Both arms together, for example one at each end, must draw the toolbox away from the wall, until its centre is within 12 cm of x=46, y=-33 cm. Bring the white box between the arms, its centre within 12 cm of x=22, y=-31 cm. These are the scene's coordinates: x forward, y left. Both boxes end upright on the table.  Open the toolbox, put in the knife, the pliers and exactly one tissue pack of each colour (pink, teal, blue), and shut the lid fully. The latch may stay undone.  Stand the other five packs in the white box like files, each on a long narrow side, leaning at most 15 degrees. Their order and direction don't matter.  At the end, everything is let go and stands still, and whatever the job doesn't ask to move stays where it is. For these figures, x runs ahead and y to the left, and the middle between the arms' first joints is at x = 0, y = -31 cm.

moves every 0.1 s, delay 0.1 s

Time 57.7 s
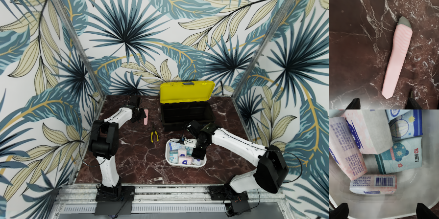C551 R553694327496600506532496595078 L458701402504590543596484524053

R505506487495500498500 L522504534504517520500
R505505489496500498500 L517503526506510510500
R503502492497500499500 L512501521508505505500
R503501494 L509493518510502502500
R502500497 L509488519511501500500
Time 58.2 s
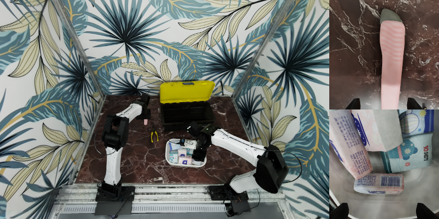C551 R554696324497600502532499595078 L463708406494592538600502510053

R502499498 L510487519511501499500
L510487518510501499500
L510488517510501499500
L510488517510501499500
L510488516509501498500
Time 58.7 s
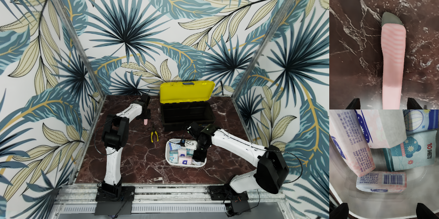C551 R554696324497600501532500595078 L463707407494591541600503509053

L508490513508501498500
L504491510506500498500
L501493507504500499500
L500495503
L500496501
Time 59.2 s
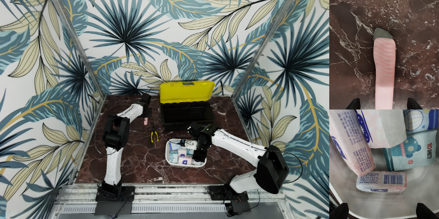C551 R554696324497600501532500595078 L465706411495589546600501509053

L500497500
L500497499
L499497499
L500497499
L500497499
L500497499
L499498499
L500498499
L500497500
L500497500
L500497500
